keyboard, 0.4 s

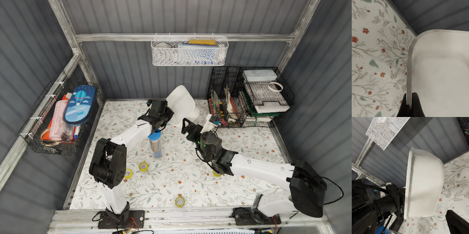R 72 628 472, -31 13 94, 71 69 14, 90. L -39 719 613, 31 60 74, 61 -72 33, 3. Camera 889, 0 77 63, 100 0 0

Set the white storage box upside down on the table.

R> r1 w1 L> a1 r10 w1 i1 l1 x3
